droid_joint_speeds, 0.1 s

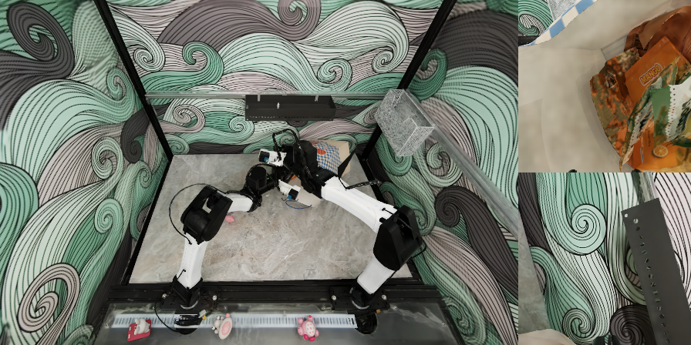R joints 35 98 81 3 7 -65, 449 -10 334, 87 45 -22, 35 -25 90, 4. L joints -35 120 70 53 23 91, 436 -87 224, 53 -85 5, 6 -2 -100, 29. Camera -153 60 887, 65 0 -76, 0 -100 0

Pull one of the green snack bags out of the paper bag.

[0.00, 0.00, 0.00, 0.00, 0.00, 0.00, 1.00, 0.03, 0.06, 0.10, -0.13, 0.11, 0.06, 0.68]
